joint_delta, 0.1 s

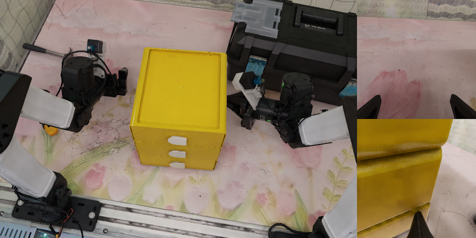R joints 18 106 36 42 -51 -23, 327 -57 72, 28 91 -29, 96 -29 -1, 0. L joints -6 91 22 43 -4 -3, 382 273 59, 89 -3 -45, -1 -100 4, 93. Camera -107 0 744, 47 7 -88, 16 -99 1

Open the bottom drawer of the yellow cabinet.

R502500500498497499500
